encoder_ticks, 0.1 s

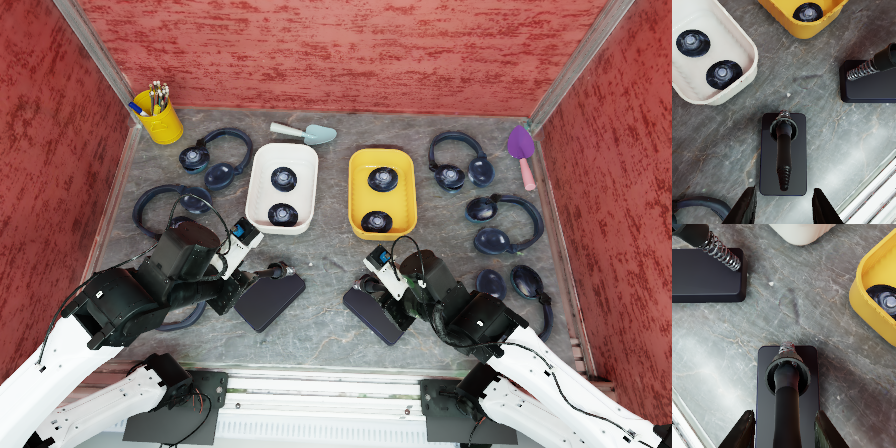R joints 45 55 45 -43 -4 -3, 183 -112 161, 39 46 -80, 76 -66 -1, 33. L joints -39 55 64 -62 1 1, 187 145 237, 44 -39 -81, -66 -75 0, 34. Camera -26 -18 901, 43 0 -90, 3 -100 1
2555,2670,2564,1556,2008,2016,33,1599,2676,2774,1342,2060,2057,34

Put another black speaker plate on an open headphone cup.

2555,2660,2568,1536,2008,2013,34,1600,2638,2622,1532,2060,2056,34
